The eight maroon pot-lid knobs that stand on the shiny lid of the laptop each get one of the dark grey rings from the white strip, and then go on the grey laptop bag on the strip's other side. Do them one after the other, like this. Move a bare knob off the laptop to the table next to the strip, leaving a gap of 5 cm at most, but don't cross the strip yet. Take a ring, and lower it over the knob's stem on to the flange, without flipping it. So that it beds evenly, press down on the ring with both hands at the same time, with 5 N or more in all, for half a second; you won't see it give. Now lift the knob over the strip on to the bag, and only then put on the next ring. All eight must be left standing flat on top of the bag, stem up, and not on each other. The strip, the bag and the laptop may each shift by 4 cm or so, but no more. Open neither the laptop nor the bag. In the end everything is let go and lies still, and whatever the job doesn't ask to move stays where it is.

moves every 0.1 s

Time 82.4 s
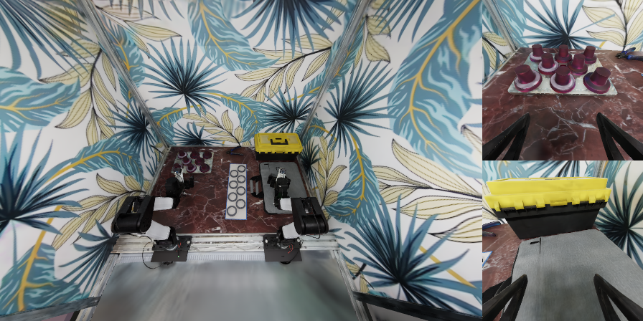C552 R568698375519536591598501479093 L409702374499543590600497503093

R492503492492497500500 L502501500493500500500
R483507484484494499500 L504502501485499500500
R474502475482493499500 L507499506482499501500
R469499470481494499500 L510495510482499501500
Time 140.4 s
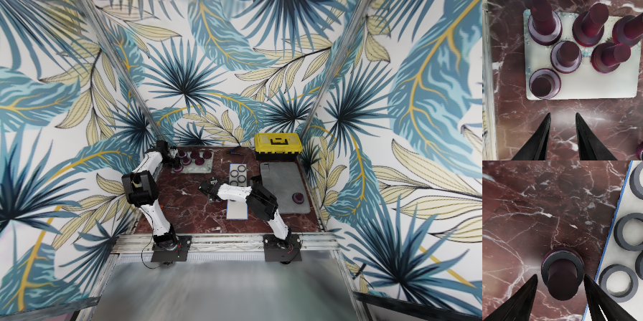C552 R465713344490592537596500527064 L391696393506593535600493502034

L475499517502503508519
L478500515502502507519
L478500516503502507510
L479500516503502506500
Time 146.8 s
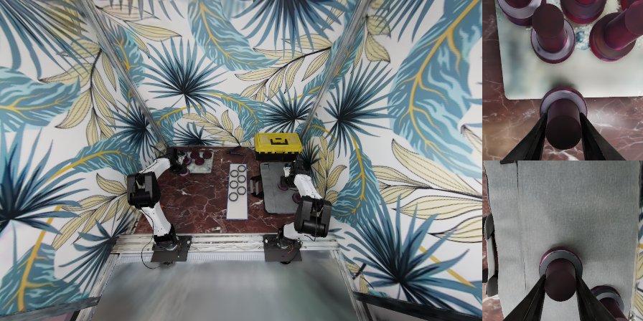C552 R579700360500594534600501498040 L401707387501594534600499499044

R534486517506495500490 L531485478506496502490
R532486518506494500490 L530485478505496502490
R530486517507494500490 L530487477505496502490
R528487517507494500490 L529488477505496502490
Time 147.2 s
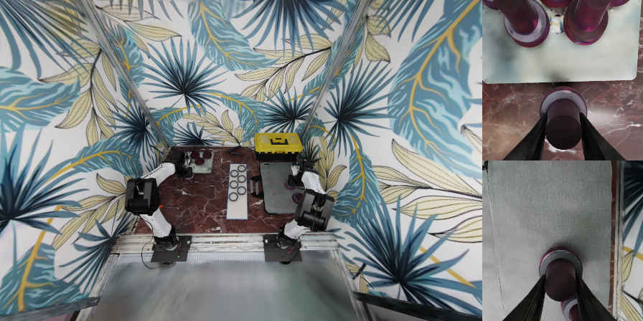C552 R591701363500594534600501497040 L412706379500594535600500499044

R524490518508495499490 L530489476505496502490
R520493519508495499490 L530490475504495502490
R517494520509495498490 L528490477504495502490
R510497517508496499490 L527491475504495502490
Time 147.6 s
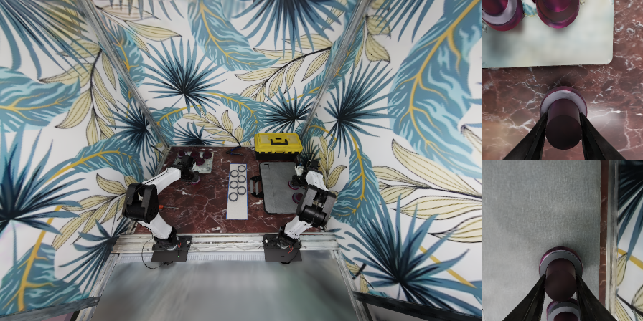C552 R598704364500594533600501497040 L424706371500594535600501499044

R504499514507496499490 L526492472503495502490
R499501510506497500490 L524493471502495502490
R497503507505497500490 L526493471502495502490
R496504505505497501490 L526494470502494502490
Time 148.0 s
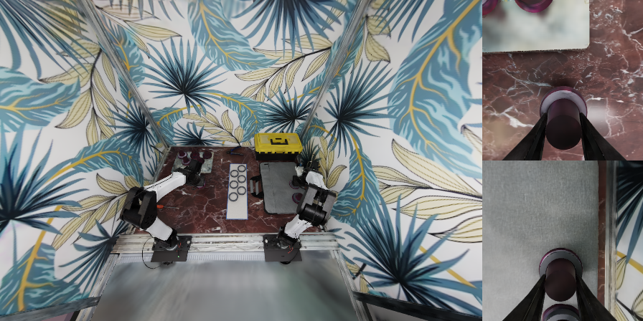C552 R599705365501594535600500498040 L435705363500594535600501498044

R496505505504497501490 L523495470502494502490
R496505505503497501507 L523494470502494502490
R495506504502497501500 L522494471503494503490
R495506503502497501500 L521494473503494503490
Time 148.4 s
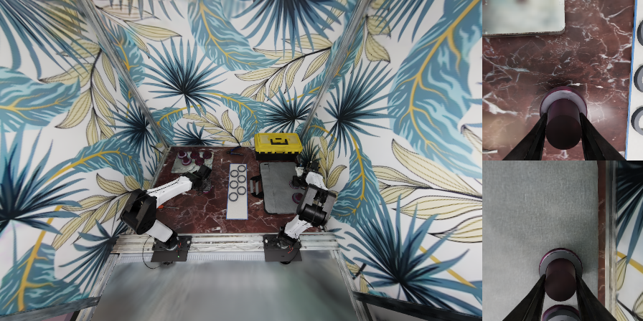C552 R599705365501593536600500498040 L447705355500594535600501498044

R496502504502497501518 L523495475503495502490
R496497506502497501518 L524495477503494502490
R497492507502497501511 L525496480503495502490
R497475506504497500500 L527499482504495502490
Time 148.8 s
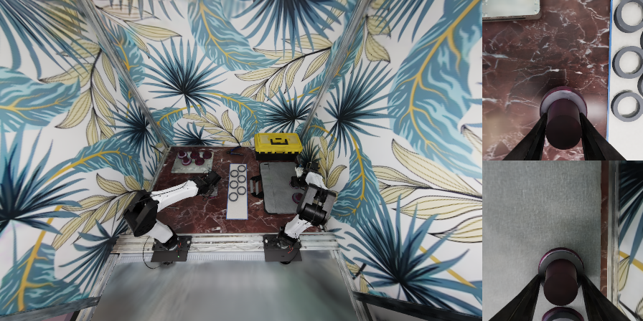C552 R598706364500594535600501498057 L458705347500593536600500498044

R497462505505497500500 L529502485505496501490
R497462506506497499500 L519502489504496501490
R489455505506499498500 L508510493504496501490
R480452503506500497500 L499517497504496502490
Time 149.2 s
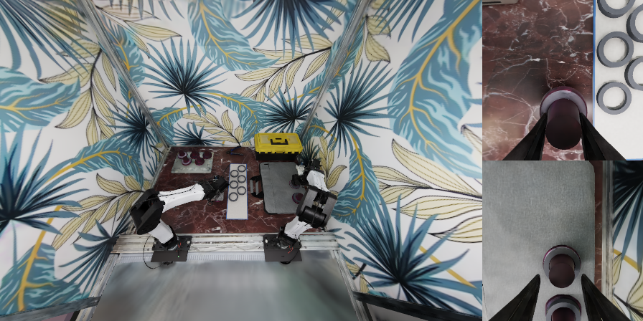C552 R598699364500594535600501497057 L466708343501593536600500498044

R480455503505501497500 L496519497503497503490
R470467501505502498500 L492519496502498504490
R465482498505503499500 L493513498502498503490
R460492495504503499500 L494509499503499503490
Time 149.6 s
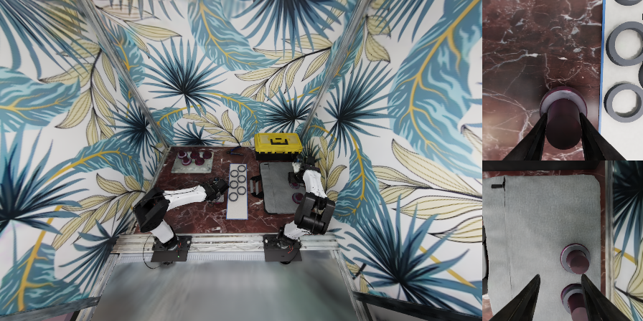C552 R588693363502593536600499497057 L466713342500593536600501499044

R458495493504504499500 L493509499503499503490
R460491497506505499500 L492510497502499503490
R462489499507505499500 L491509497502499504490
R462488499507506499500 L491507497502499504504
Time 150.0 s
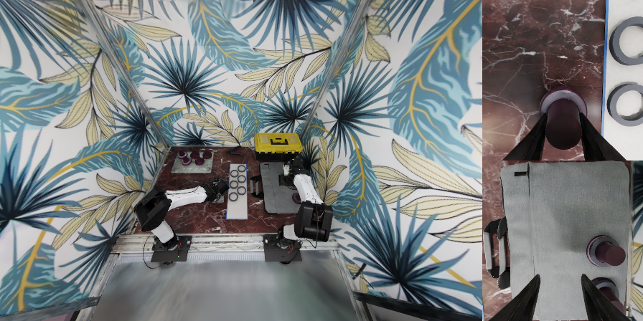C552 R573694359501593535600500497057 L466715342500593536600500499044

R462489498507506499500 L491506497502499504500
R462489498506506500500 L490507496501499505500
R462490496506506500500 L491501497502499504518
R462491495505506500500 L492496498502499504518
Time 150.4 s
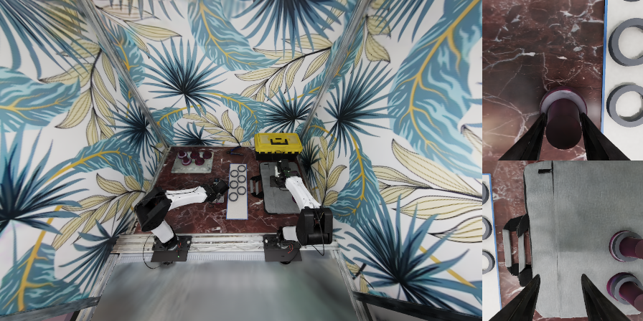C552 R559694357502593536600499496057 L466715342500593536600500499054

R463493492504506500500 L494491499502499504512
R462492495504507500500 L493484499502499503500
R462492497504507500500 L494476499503499503500
R460492500504507500500 L492471497503499502500
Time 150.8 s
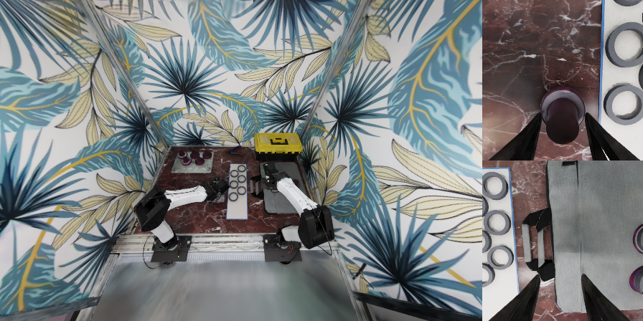C552 R545695354503593536600498495057 L466713343500593536600501499060

R460492501504507501511 L492465496503499501500
R459489502505506501511 L492462495
R459487500506506501506 L492463495502500501500
R458488499506506501510 L484474491499499497500
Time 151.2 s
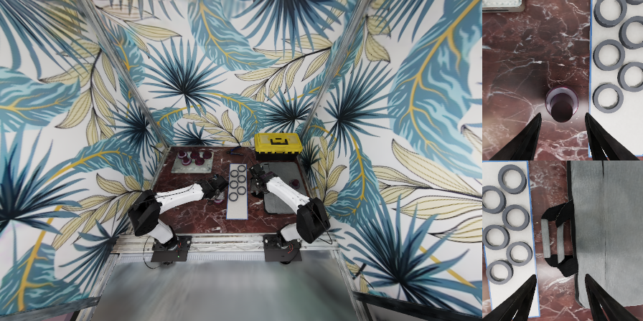C552 R531696351504593535600498494070 L466703343502593538600498499060

R458489499505506501510 L476485487496499492500
R459489499505506502506 L471492483494499489500
R458490499505506502511 L467497483493498488500
R458491499505505502510 L471497483493499487500
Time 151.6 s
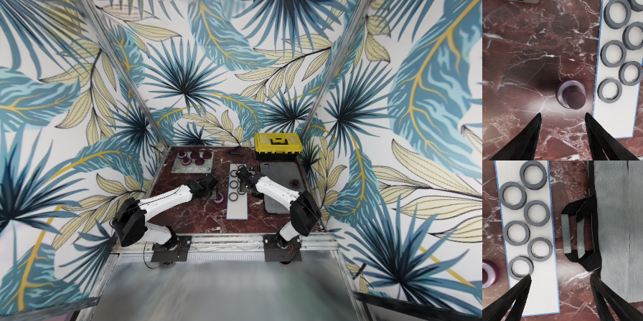C552 R517696349505593536600498492085 L457700339511594533599487504060

R457493499505505502505 L474496484493500486500
R458498500506504503500 L476496484493500486480
R458502501506503504500 L477497482493500486480
R457504503507503505500 L476499479492501487489
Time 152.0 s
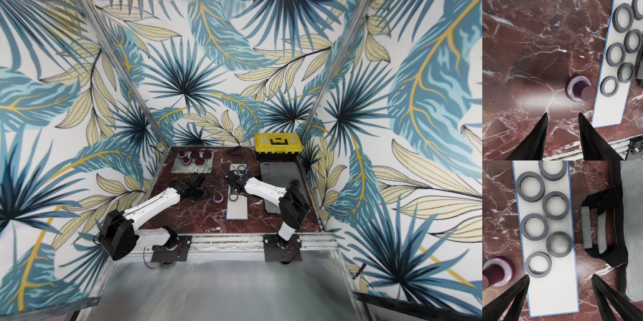C552 R504700346505593536600498491087 L449699337523593528596473510041

R457509505507502506500 L475499479492501487479
R458512505506501506500 L475498480492501486479
R461514505505501506500 L478499480492501486489
R469506507505501505500 L487500482494503490500
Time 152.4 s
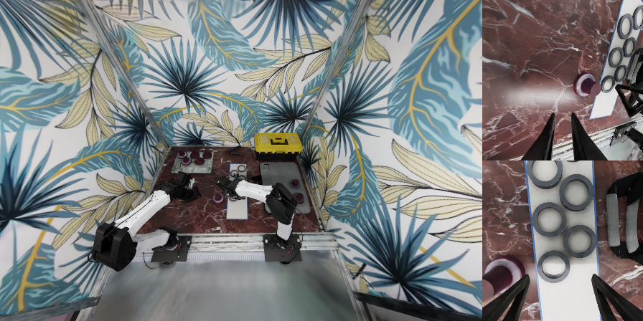C552 R494709345504593536600499491087 L439698335534591524590461518021

R479506506506501504500 L489500486496502491478
R488505505506501503500 L489499490497500491478
R492508503505500501500 L485498494498497492493
R496512500504500499500 L488498493498498493500
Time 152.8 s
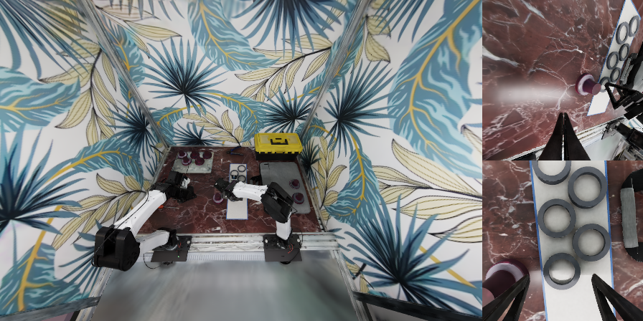C552 R491712346503593537600501490087 L434697336540588524586455522000

R497509500503500499500 L494499492499500494500
R498506500 L499499491499501496500
R498504501503499501500 L502500490499502497500
R499504501 L502501490
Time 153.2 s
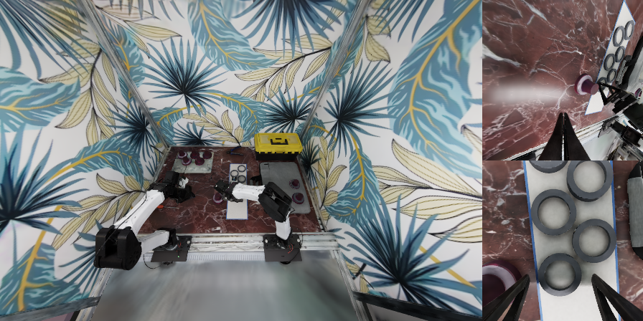C552 R492716345504593537599500490087 L433696336543587524584451523000

R498504501502499500500 L501501491
R498504502 L500502491
R498505502501499500500 L500502492
R498503502 L500501494
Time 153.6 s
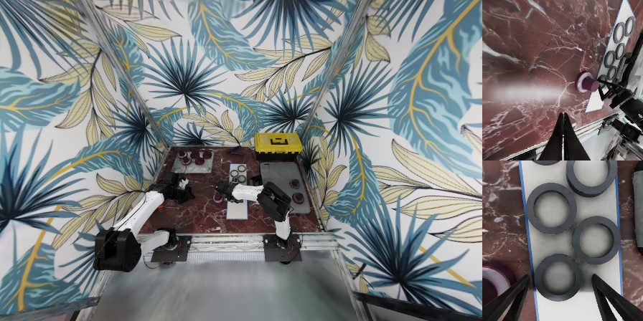C552 R492719344504593536599499490087 L434697334545587523584451523000

R498500502 L500500497
R498498501
R497497501
R498497501
R498497501
R498497502
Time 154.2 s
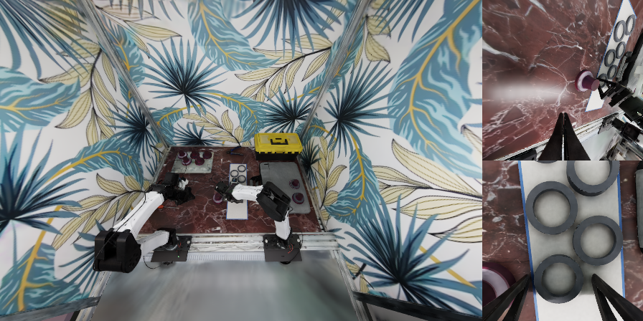C552 R492719345504593537599499490087 L434697333545587523584451523000

R499497501
R499498501
R499498501
R500498501
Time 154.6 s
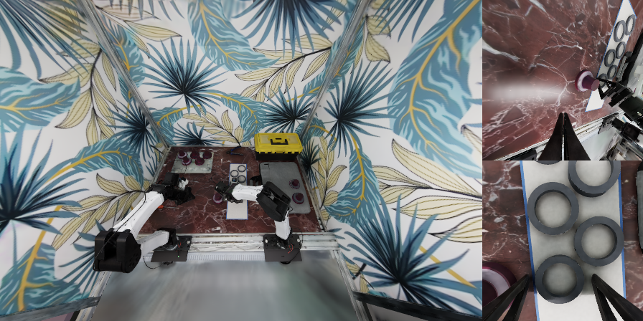C552 R492719345504593537600500490087 L434697333545587523584451523000

R500498501
R500498500
hold
R500498500
R500498500
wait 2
R499499500501500500477
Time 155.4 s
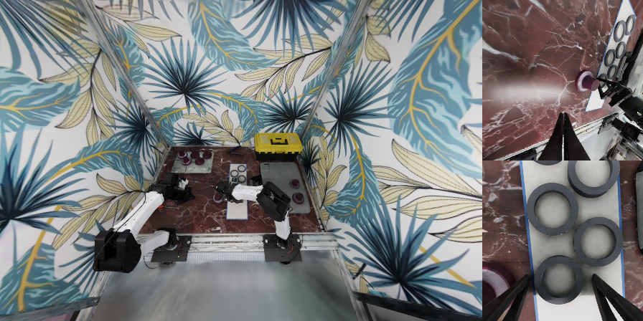C552 R492719345504593537600499491082 L434697333545587523584451523000

R499499500500500500477
R501500499500500500460
R502501498499500499460
R501486499500499500460
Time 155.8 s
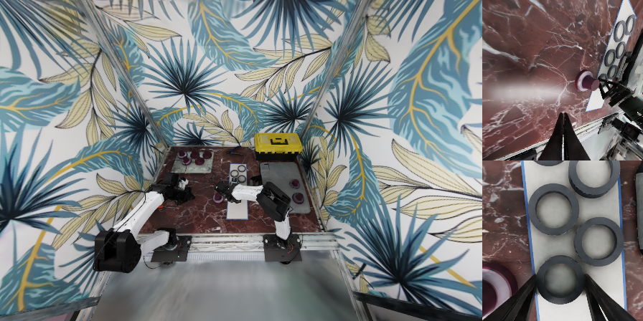C552 R492719345504593538600499491065 L434697333545587523584451523000

R500471499500499501460
R498468500501499501460
R493461500500495502490
R491460498499490501490
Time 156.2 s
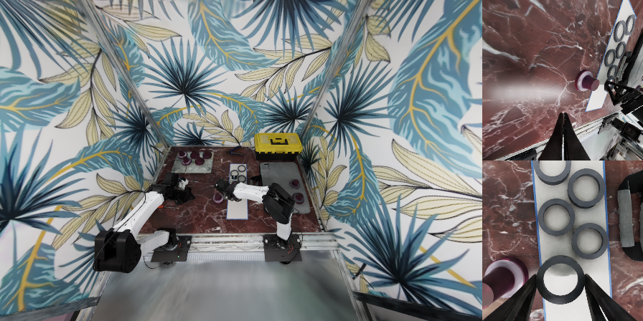C552 R492710345502592539600501493065 L434697333545587523584451523000

R484467496498487498490
R476475494497485497490
R465485493496485498490 L500500501
R460495493496485498490
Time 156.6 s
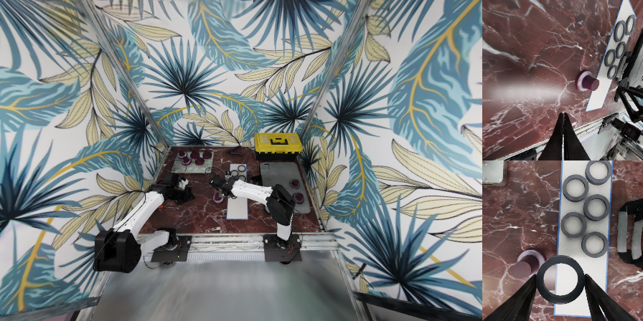C552 R483699345496591541600501506065 L434697333545587523584451523000

R458505492495485497490 L501505501499500501500
R459507492495485498490 L502509501
R469507493495489498490 L502510501498499501500
R473506495496490499490 L502509502
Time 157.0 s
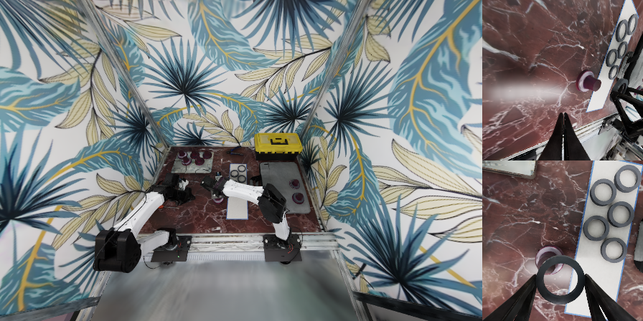C552 R472698344493592539598499519065 L434698333545587522584451524000

R475506496497491499490 L502506503
R474506497497492500490 L503505503500500501500
R478507497497493500490 L503505502
R486512497497496500490 L502505502
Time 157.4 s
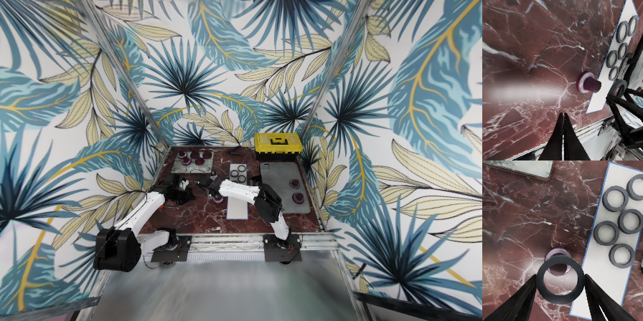C552 R467698344491591539597499525065 L434699334545586523583450524000

R492515497497497500490 L502504503500501501500
R494518497496498500490 L502504503
R494521497496499500490 L502504503501501501500
R495523497496499500490 L502503502
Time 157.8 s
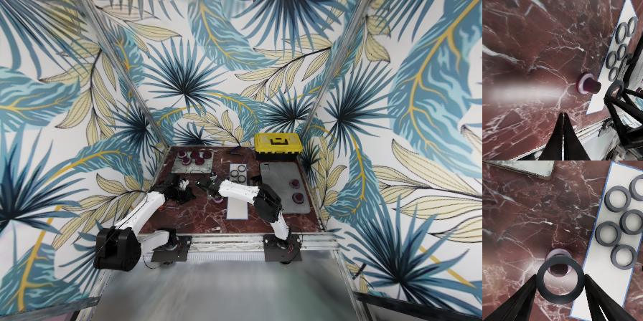C552 R466699344490591540597499526065 L434699334545586524583450524000

R495522497496499500490 L502503502
R495519498496499500490 L502502501
R495517500497500500490 L502502500
R495516500497500500490 L502502500
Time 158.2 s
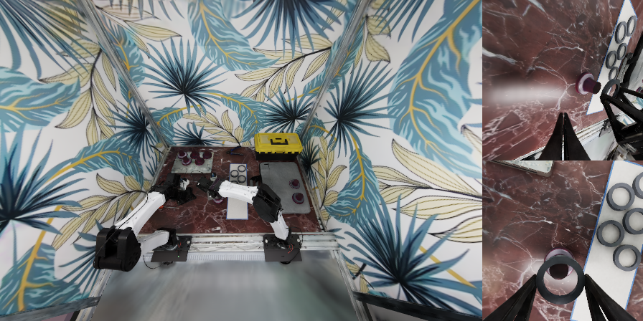C552 R466701344490591539597499526065 L435699334545586524584450522000

R496515500497500500490 L501502500
R497515500496500500490
R497514499496500500490
R497514499496500500490
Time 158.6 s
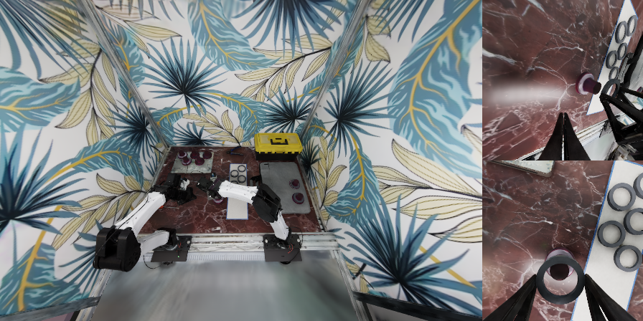C552 R466701344490591539597499526065 L435699335544586524584451522000

R497514499496500500490
R497512499497500500490
R498507499
R498502500
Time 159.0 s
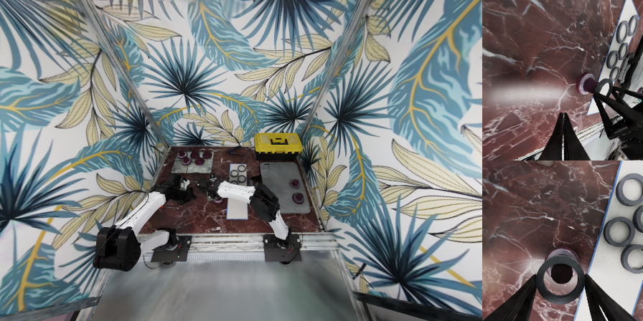C552 R465705343490593537596500526065 L435700335544587524584451523000

hold
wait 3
R502505500499500498490 L500501500
R504510500499500497490
R503516500498500496490 L500502500
